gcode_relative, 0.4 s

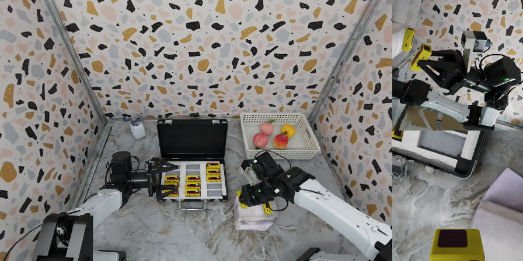R 215 -123 139, 19 36 -91, 31 -91 -29, 24. L 259 125 200, 10 -99 -7, 35 -3 94, 94. Camera -126 47 873, 67 0 -74, 1 -100 0

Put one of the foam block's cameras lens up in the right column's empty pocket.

T1 G91 G1 X10.1 Y37.4 Z15.9 A16.3 B-13.0 C8.9 S14.1
T2 G91 G1 X-4.8 Y-23.7 Z1.7 A0.0 B0.0 C0.0 S94.2
